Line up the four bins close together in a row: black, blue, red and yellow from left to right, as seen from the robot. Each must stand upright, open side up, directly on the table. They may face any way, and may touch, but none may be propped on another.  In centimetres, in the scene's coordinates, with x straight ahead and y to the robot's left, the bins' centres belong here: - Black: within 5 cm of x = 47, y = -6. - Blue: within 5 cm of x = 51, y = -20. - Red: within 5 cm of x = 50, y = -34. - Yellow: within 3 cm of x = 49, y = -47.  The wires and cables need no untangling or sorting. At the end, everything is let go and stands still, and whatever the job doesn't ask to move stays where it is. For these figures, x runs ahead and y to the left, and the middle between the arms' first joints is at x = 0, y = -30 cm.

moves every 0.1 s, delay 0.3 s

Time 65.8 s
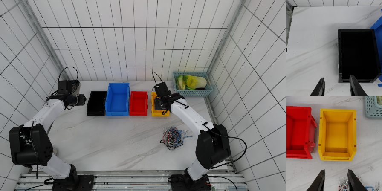C551 R528679377495582557600505503040 L403677390502577563600498498040

L499494492
L499494493
L499496495
L500499497
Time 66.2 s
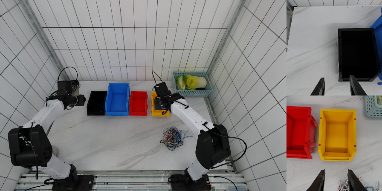C551 R528679377495582557600505503040 L402676389503577563600498498040

L500502499
L500502500
hold
hold
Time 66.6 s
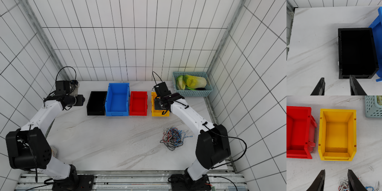C551 R528679377495582557600505503040 L402675387503577563600498497040

hold
hold
hold
hold
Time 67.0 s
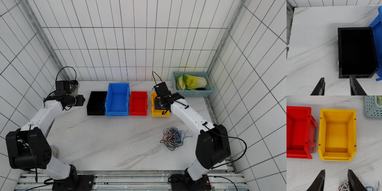C551 R528679377495582557600505503040 L402675387504577563600498497040

hold
hold
hold
hold
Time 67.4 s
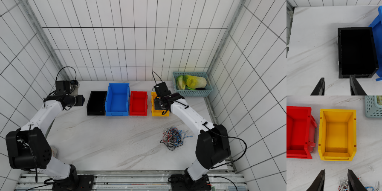C551 R528679377495582557600505503040 L402675387504577563600498497040

hold
hold
hold
hold
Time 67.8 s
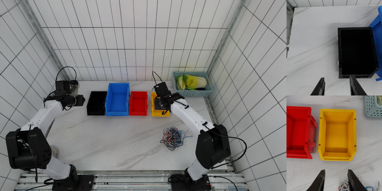C551 R528679377495582557600505503040 L402675387504577563600498497040

done
